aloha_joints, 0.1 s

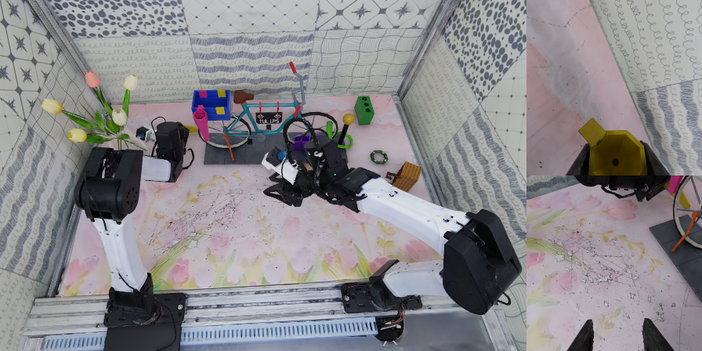R joints 32 75 46 -11 -29 -18, 262 -33 172, 28 77 -57, 92 -39 -8, 37. L joints -10 120 59 38 -16 -70, 544 262 75, 91 12 -40, 41 -39 83, 36. Camera -117 2 858, 51 -2 -86, -5 -100 -1
[-0.174, 2.089, 1.032, 0.668, -0.275, -1.216, 0.41, 0.563, 1.307, 0.807, -0.197, -0.500, -0.316, 0.42]

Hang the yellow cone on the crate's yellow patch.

[-0.221, 1.983, 0.902, 0.787, -0.439, -1.134, 0.00, 0.624, 1.472, 0.892, -0.167, -0.565, -0.429, 0.41]
